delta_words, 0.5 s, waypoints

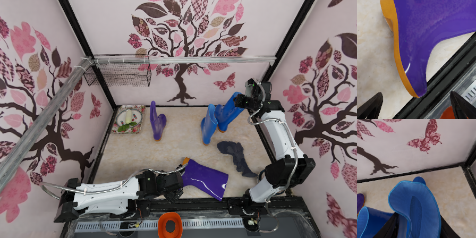R 342 552 597, -9 59 80, 98 20 -4, 47. L -27 764 205, 31 90 29, 71 -1 -71, 95. Camera 882, 0 77 64, 100 0 0

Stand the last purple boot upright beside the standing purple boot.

R right 8 down 34 near 2 tipnear 4 cw 3 tipleft 1 close 45 L left 1 tipaway 0 close 1
